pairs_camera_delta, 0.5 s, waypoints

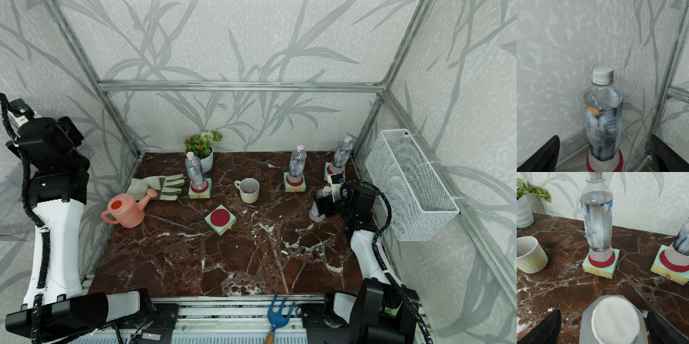R 247 82 857, -31 -36 88, 94 -25 23, 77. L -554 -104 579, -79 -47 39, 61 -60 51, 84. Camera 896, 1 -63 -77

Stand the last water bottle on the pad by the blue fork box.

R: position x=+4 y=+0 z=+2 rotation rx=+7.4 ry=-0.8 rz=+0.8 grip=+17 | L: position x=+0 y=+0 z=+0 rotation rx=+0.0 ry=+0.0 rz=+0.1 grip=+1
